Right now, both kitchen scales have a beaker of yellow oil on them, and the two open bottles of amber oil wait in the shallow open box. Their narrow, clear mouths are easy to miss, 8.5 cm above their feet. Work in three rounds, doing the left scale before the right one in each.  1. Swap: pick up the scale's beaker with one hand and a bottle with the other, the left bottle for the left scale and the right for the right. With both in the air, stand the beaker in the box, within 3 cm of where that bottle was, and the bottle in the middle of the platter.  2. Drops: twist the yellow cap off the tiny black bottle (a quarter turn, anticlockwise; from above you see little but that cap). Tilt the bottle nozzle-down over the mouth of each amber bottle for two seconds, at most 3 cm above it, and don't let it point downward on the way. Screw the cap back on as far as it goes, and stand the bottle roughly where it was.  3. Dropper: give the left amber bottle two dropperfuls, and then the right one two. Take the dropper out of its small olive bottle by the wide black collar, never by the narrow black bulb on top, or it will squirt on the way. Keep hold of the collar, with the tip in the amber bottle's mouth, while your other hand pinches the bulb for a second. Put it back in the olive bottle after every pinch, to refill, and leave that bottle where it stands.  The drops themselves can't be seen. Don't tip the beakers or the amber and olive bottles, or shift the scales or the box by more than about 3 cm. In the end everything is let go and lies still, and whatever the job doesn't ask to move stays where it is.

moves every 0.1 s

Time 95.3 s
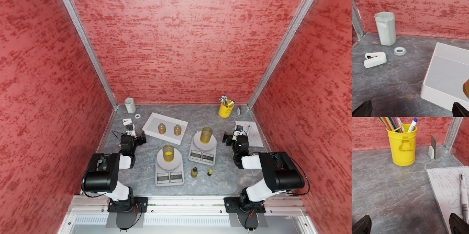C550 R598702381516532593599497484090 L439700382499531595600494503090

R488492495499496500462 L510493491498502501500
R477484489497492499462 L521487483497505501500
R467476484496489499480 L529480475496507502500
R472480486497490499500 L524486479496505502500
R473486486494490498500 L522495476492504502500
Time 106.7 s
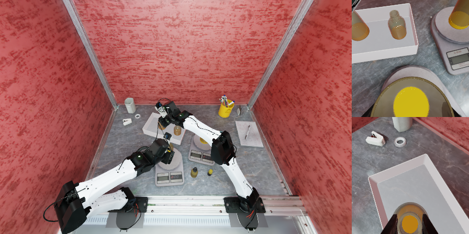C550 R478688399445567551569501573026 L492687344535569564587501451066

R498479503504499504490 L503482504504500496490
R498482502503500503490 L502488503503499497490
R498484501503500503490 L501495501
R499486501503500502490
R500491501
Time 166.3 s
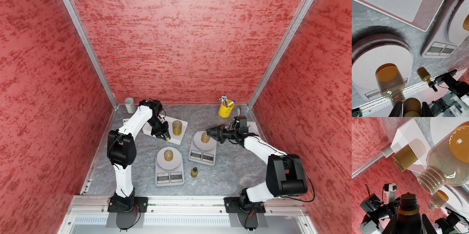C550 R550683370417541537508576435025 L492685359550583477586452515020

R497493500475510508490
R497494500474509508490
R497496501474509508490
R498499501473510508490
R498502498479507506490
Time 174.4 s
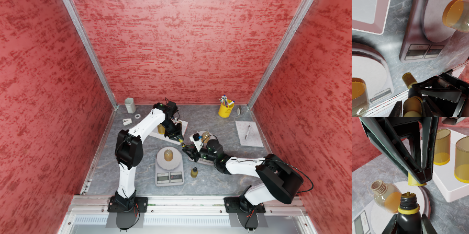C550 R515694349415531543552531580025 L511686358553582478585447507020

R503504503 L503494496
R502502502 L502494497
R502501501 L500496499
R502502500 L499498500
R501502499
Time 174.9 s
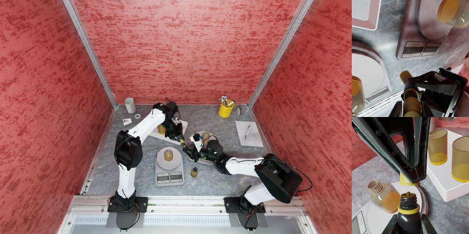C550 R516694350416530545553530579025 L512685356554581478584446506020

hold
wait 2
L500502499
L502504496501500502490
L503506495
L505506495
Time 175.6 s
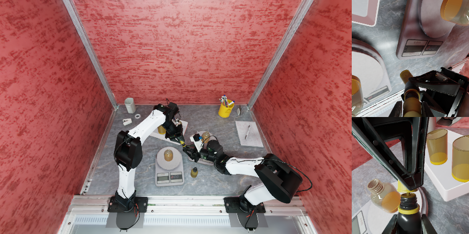C550 R516694350416530545553530579025 L513686355553581477584447506020

L504506498
L504506497
L504505498
L504506498
L504506497
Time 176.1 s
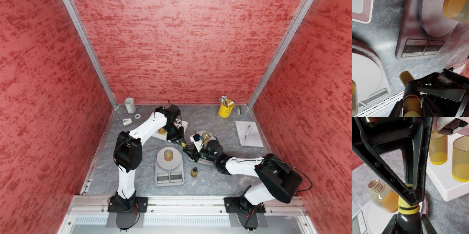C550 R516694350416531545553530579025 L515689353553581477584447506020

L504506497
L503504498
R499498501 L503503499
R499497501 L503502499
R499497501 L502502499
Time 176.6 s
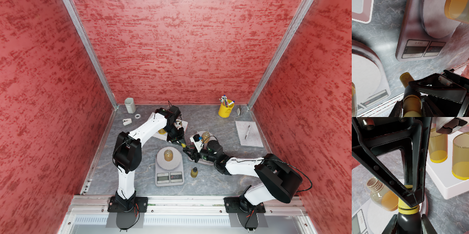C550 R516695349416532544553530579025 L515689353553582478585447506020

R499497502500499502490 L502501499503505497490
R500497502499497503490 L502501500506509493490
R499497502498496505490 L502501500509513490490
R499495502497495506490 L502499500510516488490
R498493502497494507490 L502497501511517486490
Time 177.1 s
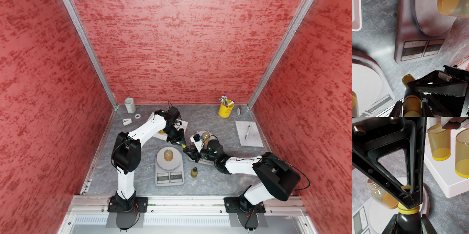C550 R517696349414531540550533580025 L515691352556580479581441493020

R498492502497494507490 L502495500511518485490
R498492502497493508490 L502495500512519484490
R497492502497493508490 L501494500512519484490
R497492502496493508490 L501494501513520484490
R497491502496493508490 L501493500513520483490
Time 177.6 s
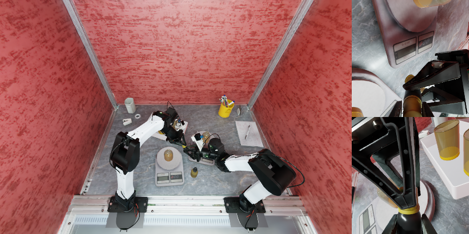C550 R516696349409527532541540582025 L516691352564573476567432469020

R498492502496493507490 L501493500513520483490
R498493501496493507490 L501494500512520483490
R498494501495493507490 L501495500512520483490
R498496500495493507490 L501497500512520483490
R499498499494492506490 L501499499511520483490
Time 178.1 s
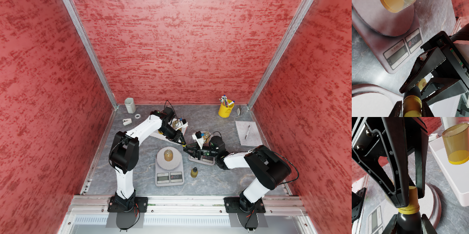C550 R516694350405520524531545584025 L515688353570566473546430445020

R499500499493492506490 L501500499510520483490
R499500499492492505490 L501500499510520483490
R500499499492492506490 L501499500511520484490
R500498499494494504490 L501498499508516487490
R500499498495496503490 L501499499506511491490
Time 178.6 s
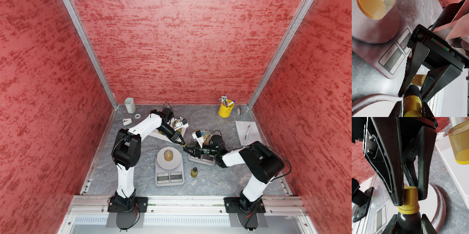C550 R515695350403516518524550583025 L515689353573560467526431433020

R501498497495496502490 L501498498504509492490
R501498497495496502490 L501498499504507493490
R501499497495497502490 L501499499503506494490
R501499498495497501490 L501499500503506495490
R500500499497498501490 L501500501503505495490
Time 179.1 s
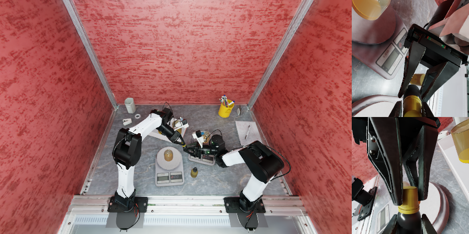C550 R516694349402515515521552582025 L515688353574557465522430432020

L501499500504505495490
L500500500504504496490
L501499500504503497490
L501500501503502498490
L501500501503502499490
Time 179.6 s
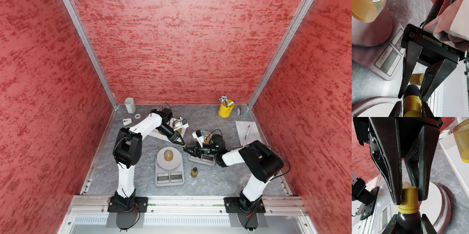C550 R515694349402515514519554582025 L515688353575556463518430430021

hold
hold
hold
hold
R500501500499501500522 L501501502
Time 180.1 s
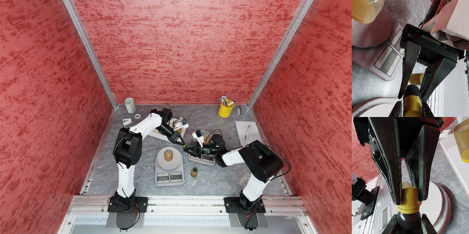C550 R516694349402514513519554582027 L515688353575555463515432429021

R500501500499501500522 L501501502
R515499499501501499517 L504502499500498503490
R529497499503502498500 L506503496498496505490
R529497498503502498500 L505504495497496506490
R531494499506503497500 L509508489501495510490
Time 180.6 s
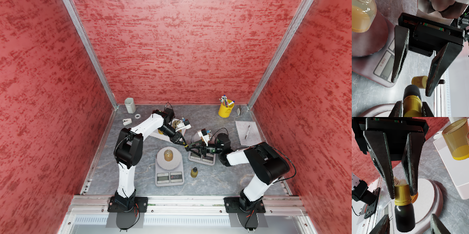C550 R524692351402514516521557579046 L518689352574556464510437423021

R532495502507503495500 L514510484505494514490
R533497503506504494500 L516509482507493515490
R535497508507506492500 L519506485510492515490
R534499509507506491500 L518508490512490516490
R534499512507507490500 L516511493512489516490
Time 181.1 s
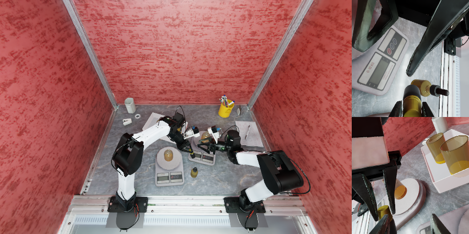C550 R538689356405518526531551580046 L527692342565570469514449415021

R533496515508508490500 L520513490513488516490
R531495514508508489500 L522513488514487516490
R525497511507506490500 L520510491513487515490
R520498509507506490500 L521509492514487514490
R517500508507506490500 L522509494515485513490
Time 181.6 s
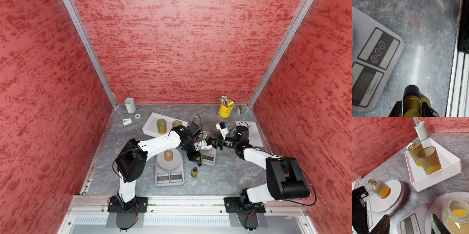C550 R549686362410523536543544579046 L538698332552583481518467407021

R517499509508507490500 L524509494515485512490
R517497512509508490500 L528509493516486511490
R517495513509509490500 L530511495516485511490
R515495512509509490500 L528514497515484511490
R511496509507507491500 L517510504511484508490
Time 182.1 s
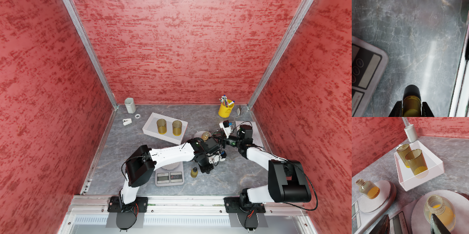C550 R555685366415527545552537577046 L551702322541591496519487403020

R509497508507506492500 L511512508510484506490
R509497507506505493500 L507513509508484505490
R509497507506505493500 L509514509508485505490
R507496506506505493500 L509511506507486503490
R505496504506504494500 L506509508505487501490
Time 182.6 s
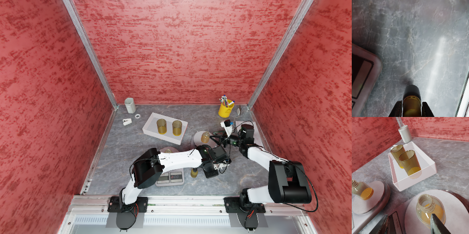C550 R557685368417528548556534575046 L554708319534594504521496402021

R503496503506503494500 L503508512504487500490
R503497502505502495500 L502509514503487499490
R503498502505502495500 L500511513503487499490
R502497502505502495500 L499512512502487500490
R502498502504502495500 L497514511502488500490
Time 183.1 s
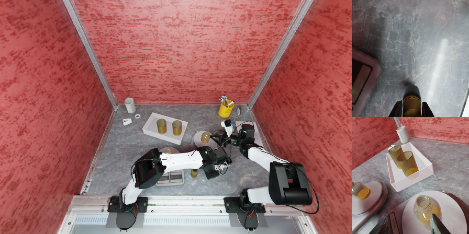C550 R558685368419529551558530575046 L555709320535593506522498403021

R501499501503501497500 L497515510501488500490
L496513510501488501490
L497510510501488501490
L497507510501488501490
L497506510502488500490
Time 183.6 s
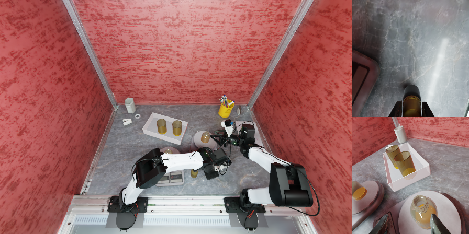C550 R559684369420530552560527575046 L555712320535594506522498403021

L497505510502488500490
L497505510501488500490
L496505508501489500490
L497504506500491500490
L497502504500493500490
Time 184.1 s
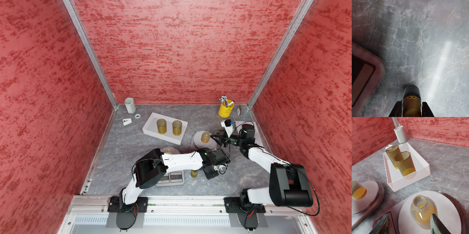C550 R559684369420530552560527575046 L555713322534593510530499405021

L498500503499496500490
L498500501
hold
hold
hold
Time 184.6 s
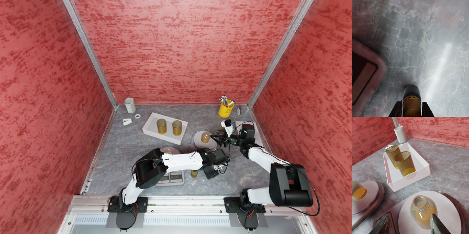C550 R559684369420530552560527575046 L555713322534593511533499405021

L499500499500501501520
L499500499500501501520
R487496494501494499500 L496486498500501500516
R475493489502489498500 L493471498
R470491486503487498500 L493464498
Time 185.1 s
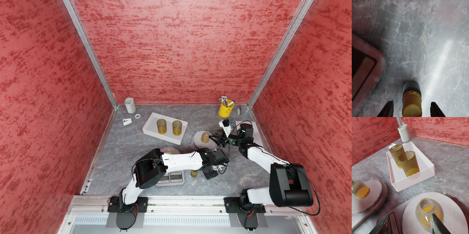C550 R554684367418530548556526579046 L553713321531595510533499405040

R466489483504485497479 L489451500502501493500
R464489481505484497479 L487444501504502487500
R470489484505486497489 L486452502504502487500
R470488483505485497500 L483459503505503483500
R468489482505484497500 L481466503506504479500
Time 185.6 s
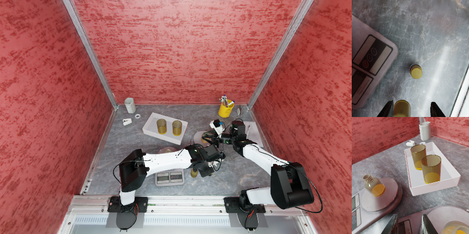C550 R541680362411531534541520589026 L545699321541590513532499405040

R472491483504486497500 L484473501505504482500
R471493482504484497500 L489465503507505477500
R472496483503482496500 L494460504509506472500
R470496483504479495500 L486467503509507471500
R472498482505477494500 L488468503510507469500
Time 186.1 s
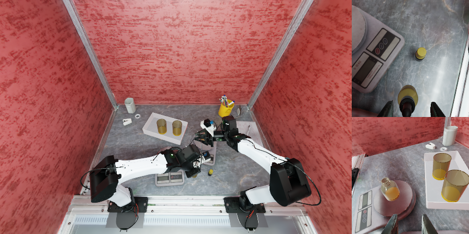C550 R529674357407532516521511597026 L532694321559579516530497405040

R479501482504476494500 L495472502511507469500
R484504482504475494500 L498478501511508469500
R489506483503475494500 L501480500511508471500
R493508481502476494500 L503479502511507472500
R496508480501479495500 L507476501510507474500
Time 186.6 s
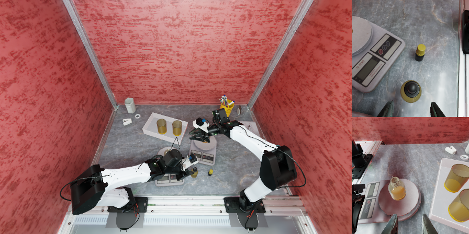C550 R522672357408539495495501600026 L525697320577561518525496403040

R500508480498485497500 L510472502509505479500
R500507481497487498500 L509472502509505481500
R499505483497488498500 L507473501509505482500
R497503486498487498500 L502480501508504483500
R497503486498487498500 L501482500508504484500
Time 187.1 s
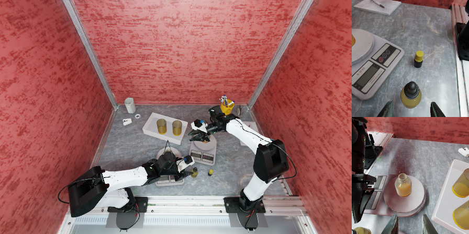C550 R521673355411543484481497598026 L525697320585549518523497403040

R498503486498487498500 L501481500508504484500
R500504486496490499500 L504478501507504486500
R501504486495493499500 L506476502507503488500
R501504486494496500500 L507476502506503490500
R500502489494497500500 L506480501505503492500
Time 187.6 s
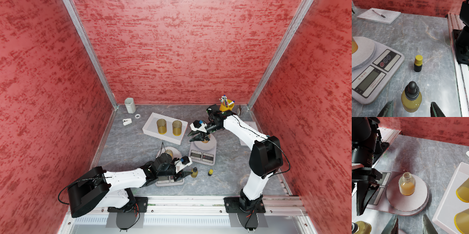C550 R521673354413544478473495596026 L524696320589541518521498402040

R500502491495498500500 L504484500504503493500
R499502491495498500500 L504485500504502494500
R499501493495498501500 L503488500503502495500
R499501495496499501500 L502491500503501497500
R500501498 L501494500
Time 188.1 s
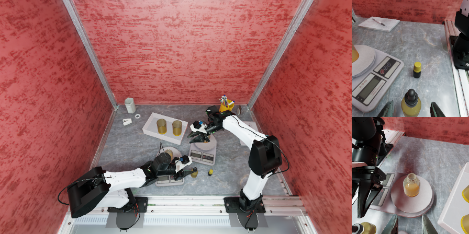C550 R521674351414543474471499596026 L525693320592536518519500402040

L500497500
hold
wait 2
L502506500
L505511500
L507515500
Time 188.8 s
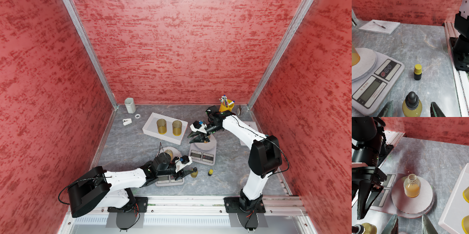C550 R521674351413543474471500596026 L526693321592535518519501402040

L507518502
L508516501
L509514502
L509514502
L508513502
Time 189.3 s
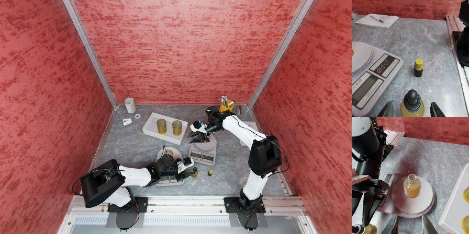C550 R521674351413543474471500596026 L528700321592536518519501402040

L506508501
L506507501
L506507501
L506511500
L505512500
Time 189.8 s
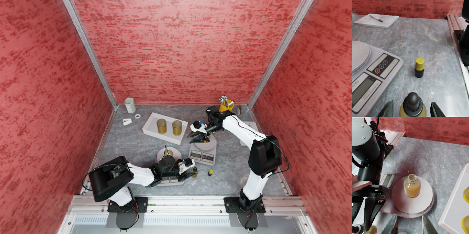C550 R521674351413543474471500596026 L530703322592535518518501402040

L505511500
L505511501
L504509500
L503506500
L503504500
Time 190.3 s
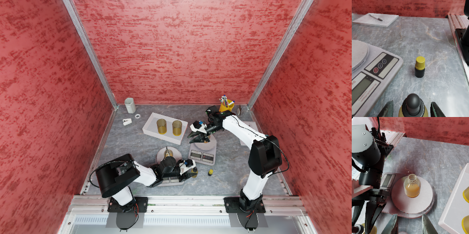C550 R521674351413543474471500596026 L531705322592534518519502402040

L502504499
L502505499
L501506499
L501505500
L500503500
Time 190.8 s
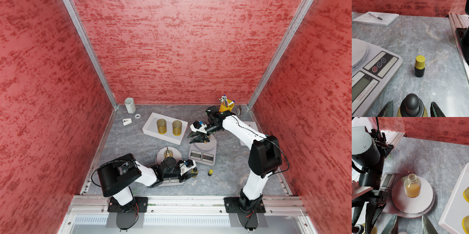C550 R521674351413543474471500596026 L532706322592535519519501402040

hold
hold
hold
hold
L500500500500501500470
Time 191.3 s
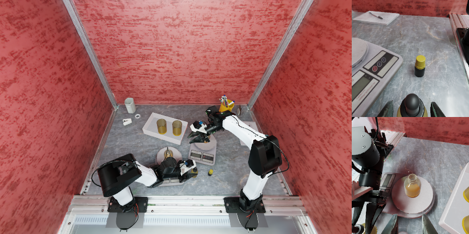C550 R521674351413543474471500596026 L532706322592535519520501402034

L500500500500501500470
L500500500500501500483
L500500500500501500488
L500492500501501499488
L500484499501501498488
L498472498503501495490
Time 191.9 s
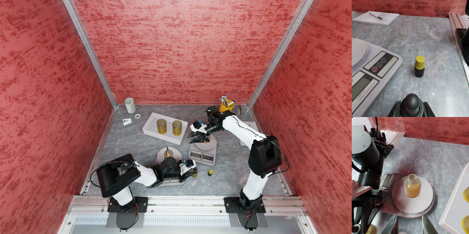C550 R521674351413543474471500596026 L532704321592535519520501402022

L497462497504501493490
L496459497505501492490
R499500499 L495461496504501493490
R494497498 L493463496504500494490
R488494497500501499500 L493464497505500494490
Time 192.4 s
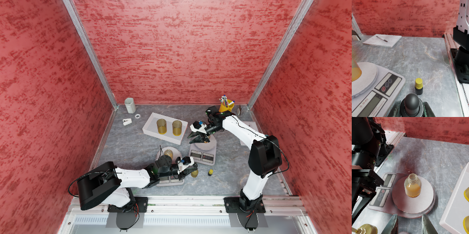C550 R520674351414543473471501596026 L530687321596521521520506402022

R483490496500502500500 L484467504504500495490
R481488496501503500500 L476471512503500498490
R487490499502503500500 L480481511
R489490502502504500500 L477488511501502503490
R489492503502504499500 L475492513499503505490
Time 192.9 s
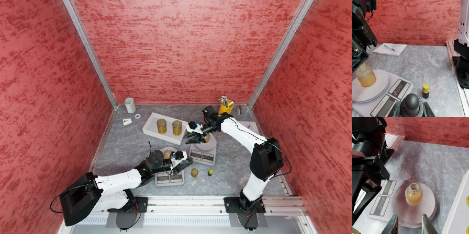C550 R515671349413542474472501596026 L522678325596517523522508403022

R488492501501503499500 L467489519499502505490
R486490500502503499500 L465485519500503505490
R485490500502504500500 L466486514500505506490
R485488500503504500500 L467489512499506507490
R483487500503505500500 L467490511498507508490
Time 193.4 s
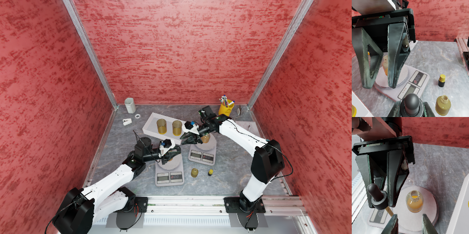C550 R510670347413543475474503596026 L507672337594521527526509404022

R482487501503505500500 L468490510497507508490
R482488502503506500500 L471491507497507507490
R486490503503505501500 L481497500497507506490
R486490504503505501500 L484504497496507505490
R486489504503505501500 L486506498497506504490
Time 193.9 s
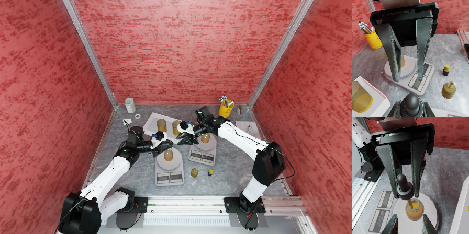C550 R504668346413543478477503597026 L497670343593529524523510403022

R485489503503504501500 L485504502498504504490
R488490503503504501500 L490500499499504502490
R491490504504503501500 L495501496500504501490
R492490505504503502500 L498503494500503500490
R493490505504502502500 L499505495
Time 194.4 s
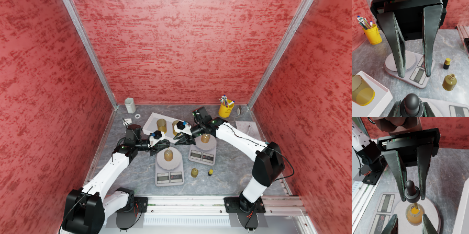C550 R501667345413544479479505598026 L494671344592532523521510403022

R492490504504502502500 L499508496
R492491504505502502500 L499510496
R491491504505502502500 L499511496
R492491504505502502500 L499507497
R494491505504502502500 L499504497
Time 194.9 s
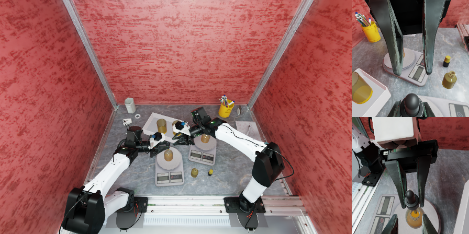C550 R499667344412544480480504598026 L494675344592532523521509403022

R496492505504502502500 L499501497
R496492505504501502500 L499501497
R496492505504501502500 L499502496
R496492505504501502500 L499502496
R497492505504501502500 L499502497
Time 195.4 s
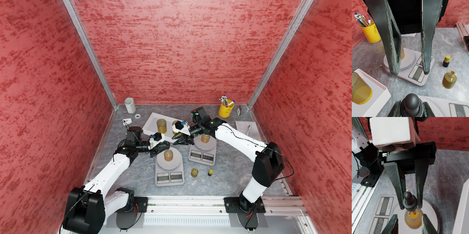C550 R499667345412544481480503598026 L494675344592532522520509402022

R497493504504501501500 L499500498
R498493502503501501500
R498494501
R500495501
R500496500
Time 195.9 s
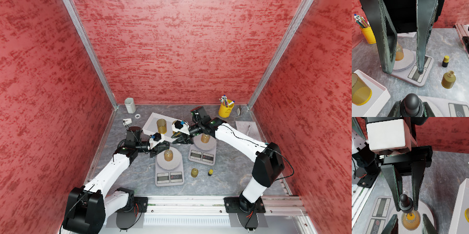C550 R498665346412544483481501598026 L494675343593531521519509402022

R501498500
hold
hold
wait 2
R497505499 L500503502499500500490
R493509499 L501507503497500500490
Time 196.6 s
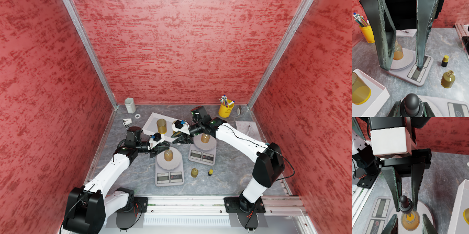C550 R498664346411543483481499598026 L494675343592532521519508402022

R490513499 L501511504495500501490
R489517498 L501513504495501501490
R489523498 L501513503495501501490
R490526499497500498500 L501511503495500501490
R491526500497500498500 L501508502496500501490
